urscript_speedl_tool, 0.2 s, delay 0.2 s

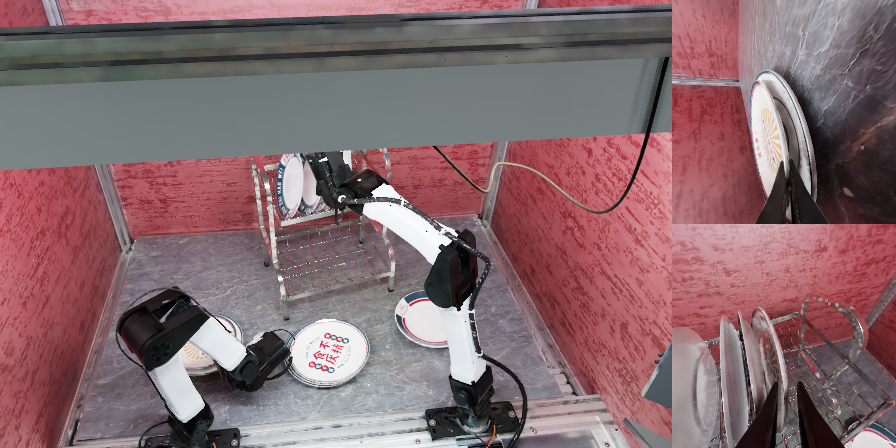R 10 685 1085, 6 34 94, 99 5 -9, 21. L -280 1044 829, -52 50 70, 39 86 -32, 5. Camera 1076, 0 61 79, 100 0 0

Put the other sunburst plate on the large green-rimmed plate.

speedl(in_tool([-0.003, 0.002, 0.004, 0.00, -0.01, -0.02]), a=5) # right
rq_move(196) # right
speedl(in_tool([0.000, 0.000, 0.000, 0.00, -0.02, -0.02]), a=5) # left
rq_move(255) # left
